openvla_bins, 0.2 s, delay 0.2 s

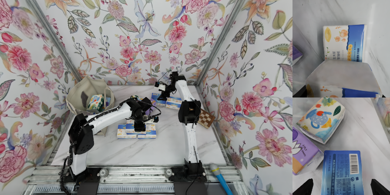R 110 -25 909, -61 36 70, 18 -80 57, 94. L -25 190 733, 18 62 76, 1 78 -63, 77. Camera 793, 0 -64 -77

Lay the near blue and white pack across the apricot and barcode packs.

128 128 128 128 128 128 255 128 128 128 128 128 128 189
